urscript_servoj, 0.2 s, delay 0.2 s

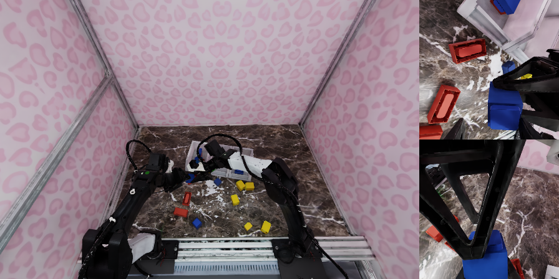R joints 44 126 96 -24 -54 -51, 283 152 111, -32 82 -47, 93 37 2, 31. L joints -8 67 47 -43 31 -39, 257 185 135, 32 -55 -77, 30 -71 64, 53. Camera -116 58 889, 64 1 -77, -1 -100 -1
servoj([0.7635, 2.2077, 1.6738, -0.4114, -0.9478, -0.8895]) # right
rq_move(167) # right
servoj([-0.1324, 1.1717, 0.8287, -0.7502, 0.5390, -0.6809]) # left
rq_move(106) # left

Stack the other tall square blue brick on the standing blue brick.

servoj([0.7806, 2.2101, 1.6791, -0.4005, -0.9688, -0.8883]) # right
rq_move(255) # right
servoj([-0.1469, 1.1764, 0.8232, -0.7112, 0.5545, -0.6943]) # left
rq_move(255) # left
